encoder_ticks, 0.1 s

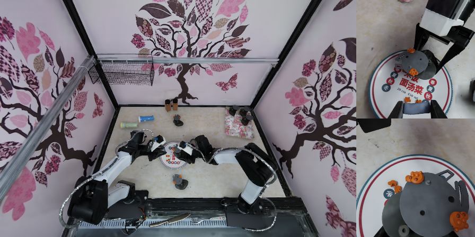R joints 42 103 42 19 -30 -23, 251 36 63, 14 81 -57, 98 -18 -1, 55. L joints -11 63 29 -17 47 38, 233 143 134, 31 -79 -53, -92 -40 6, 29. Camera -145 37 903, 63 4 -78, 7 -100 1
2525,3217,2527,2266,1706,1791,55,1924,2769,2381,1853,2588,2477,29

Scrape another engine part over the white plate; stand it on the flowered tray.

2525,3218,2525,2264,1705,1789,14,1919,2776,2386,1858,2590,2475,0
